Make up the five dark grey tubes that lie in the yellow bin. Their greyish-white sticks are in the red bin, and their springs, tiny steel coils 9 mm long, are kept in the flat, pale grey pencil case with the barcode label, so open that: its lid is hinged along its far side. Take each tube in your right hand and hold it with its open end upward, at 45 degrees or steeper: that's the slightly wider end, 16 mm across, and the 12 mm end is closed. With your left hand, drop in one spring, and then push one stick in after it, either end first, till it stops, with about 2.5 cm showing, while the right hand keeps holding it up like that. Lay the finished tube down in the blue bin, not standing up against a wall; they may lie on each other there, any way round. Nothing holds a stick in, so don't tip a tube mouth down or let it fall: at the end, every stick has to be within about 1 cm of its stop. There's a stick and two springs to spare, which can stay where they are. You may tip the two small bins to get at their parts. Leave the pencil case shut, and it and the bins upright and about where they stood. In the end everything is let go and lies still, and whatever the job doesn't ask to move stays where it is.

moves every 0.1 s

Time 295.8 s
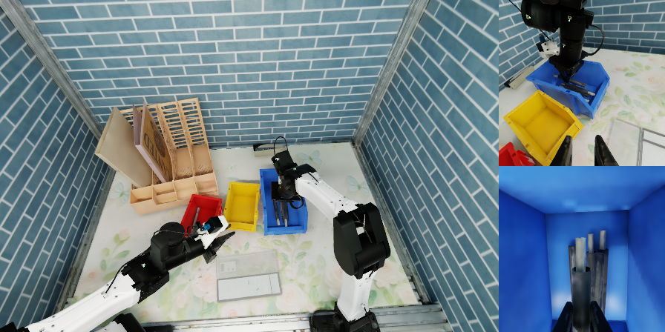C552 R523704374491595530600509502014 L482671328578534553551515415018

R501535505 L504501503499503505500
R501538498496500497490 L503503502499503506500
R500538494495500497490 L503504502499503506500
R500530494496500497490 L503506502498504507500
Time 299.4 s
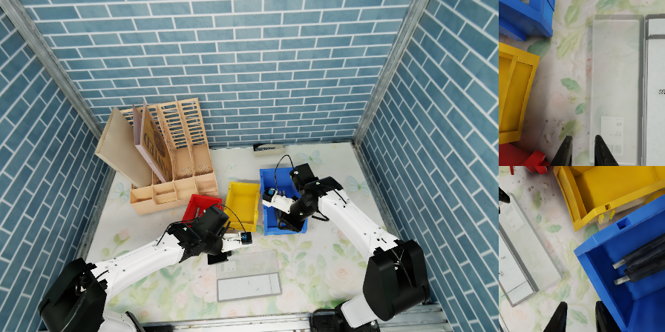C552 R520692340458591504541515590024 L479706325540590518512514402018

R490513465501469507500 L498511498497502508500
R491508472500477506500 L500506499498501505500
R492507472500479506500 L501504500498501504500
R492506473500479506500 L501503500498501503500
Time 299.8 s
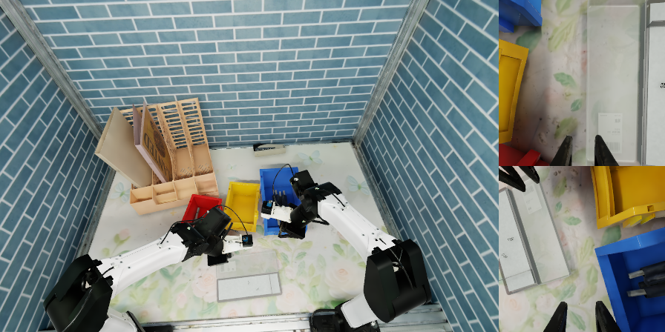C552 R519696335455589497521513597024 L478708324536592516510513401018

R493507471498480506500 L501503500498501503500
R493506472497482506500 L501504500498501503500
R494505474497485505500 L502503501498500503500
R494505474496487504500 L503503501498500503500
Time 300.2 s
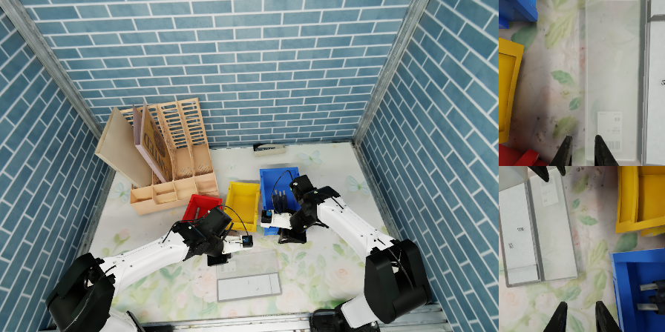C552 R519698331453588492506512599024 L478709324535593515509512401018

R494504475496488504500 L503502501
R495503477496489504500 L503502500
R496503478496490504522 L502502500
R496504478496490503522 L502502500
